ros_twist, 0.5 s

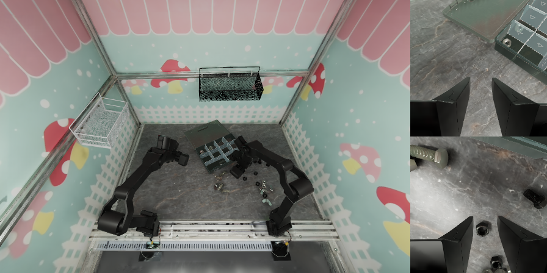R 295 -177 70, 5 4 -100, 70 -71 1, 26. L 355 195 156, 61 -29 -74, -42 -91 1, 23. Camera -128 38 895, 64 0 -77, -1 -100 0

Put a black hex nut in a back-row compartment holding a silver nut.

right_twist: {linear: {x: -0.043, y: -0.039, z: -0.015}, angular: {x: -0.04, y: 0.06, z: 0.08}}
right_gripper: {position: 0.028}
left_twist: {linear: {x: 0.000, y: 0.000, z: 0.000}, angular: {x: 0.00, y: 0.00, z: 0.00}}
left_gripper: {position: 0.024}
